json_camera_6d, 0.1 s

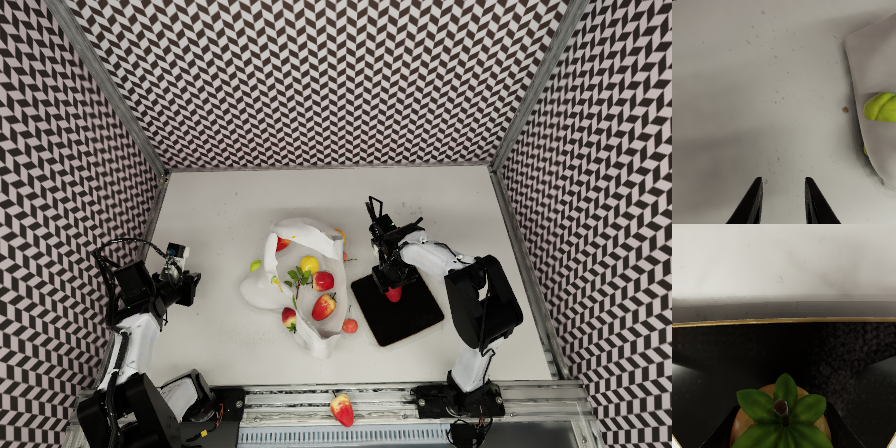R 151 166 1000, 2 55 84, 93 -33 19, 51. L -372 134 947, 19 -25 95, 97 19 -14, 29. Camera 978, -2 -54 -84
{"right": {"position": [0.151, 0.166, 1.000], "rotation": [-0.377, -0.772, 0.513, 0.926, -0.326, 0.190], "gripper": 0.051}, "left": {"position": [-0.372, 0.134, 0.947], "rotation": [0.148, -0.948, -0.282, 0.971, 0.193, -0.140], "gripper": 0.029}}

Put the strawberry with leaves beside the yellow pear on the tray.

{"right": {"position": [0.147, 0.162, 0.999], "rotation": [-0.391, -0.776, 0.496, 0.920, -0.336, 0.200], "gripper": 0.010}, "left": {"position": [-0.372, 0.134, 0.947], "rotation": [0.148, -0.948, -0.282, 0.971, 0.193, -0.140], "gripper": 0.028}}
